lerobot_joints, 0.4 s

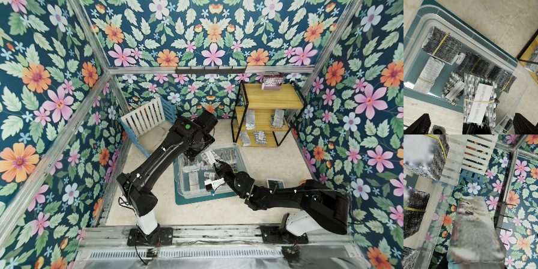R joints 56 85 28 52 21 -104, 279 2 181, 82 57 -10, -8 28 96, 34. L joints -43 100 117 -86 -10 -81, 297 78 277, 37 -10 -92, 59 -74 31, 87. Camera -120 73 885, 63 -1 -77, -1 -100 0
{"right_j1.pos": 56.4, "right_j2.pos": 85.2, "right_j3.pos": 27.5, "right_j4.pos": 52.3, "right_j5.pos": 21.3, "right_j6.pos": -103.8, "right_grip.pos": 37, "left_j1.pos": -42.9, "left_j2.pos": 100.2, "left_j3.pos": 116.7, "left_j4.pos": -85.6, "left_j5.pos": -10.4, "left_j6.pos": -81.1, "left_grip.pos": 95}

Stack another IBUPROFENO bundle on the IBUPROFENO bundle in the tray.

{"right_j1.pos": 58.3, "right_j2.pos": 86.9, "right_j3.pos": 29.8, "right_j4.pos": 57.5, "right_j5.pos": 20.0, "right_j6.pos": -108.0, "right_grip.pos": 16, "left_j1.pos": -43.3, "left_j2.pos": 101.0, "left_j3.pos": 113.0, "left_j4.pos": -81.7, "left_j5.pos": -10.0, "left_j6.pos": -81.5, "left_grip.pos": 95}
